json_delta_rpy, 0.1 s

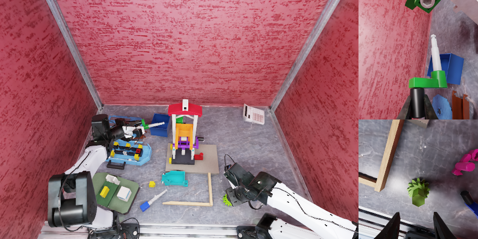R 133 -196 96, 19 7 -98, 36 -93 0, 45. L 418 243 224, 73 -62 -30, -49 -17 -85, 17. Camera -122 37 898, 65 1 -76, 2 -100 1

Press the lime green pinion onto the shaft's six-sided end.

{"right": {"grip": 0.47}, "left": {"position": {"x": 3.6, "y": 1.0, "z": 2.1}, "rotation": {"roll": 0.7, "pitch": -1.6, "yaw": -1.7}, "grip": 0.00}}
